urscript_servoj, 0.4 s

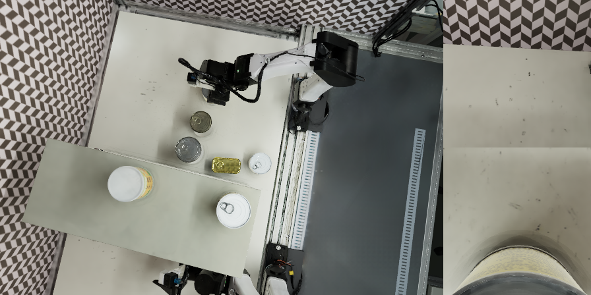R joints 3 85 46 -25 -1 0, 328 -284 51, 41 4 -91, 7 -100 -1, 74. L joints -2 91 14 68 -6 -1, 379 316 120, 98 9 -16, 9 -100 0, 95. Camera 232 4 1038, 3 -9 -100, -98 -18 -1
servoj([0.0567, 1.4874, 0.7997, -0.4392, -0.0152, -0.0022]) # right
rq_move(57) # right
servoj([-0.0280, 1.5907, 0.2524, 1.1913, -0.1059, -0.0136]) # left
rq_move(0) # left

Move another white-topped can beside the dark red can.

servoj([0.0560, 1.4888, 0.7895, -0.4311, -0.0093, 0.0061]) # right
rq_move(166) # right
